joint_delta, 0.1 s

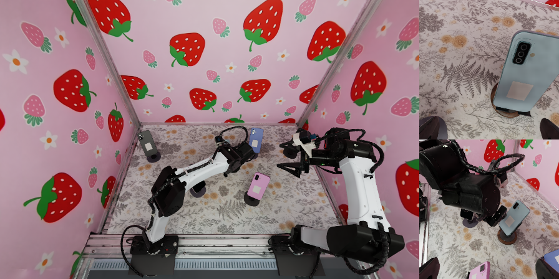R joints -14 75 84 -85 -68 -74, 247 -206 354, 31 88 -35, 94 -34 -1, 95. L joints -54 115 101 -60 -42 -68, 347 20 181, 66 23 -72, 34 -94 2, 95. Camera -114 70 888, 63 0 -77, 0 -100 0

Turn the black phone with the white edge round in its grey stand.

R500500500500500500501 L495453458402526379501
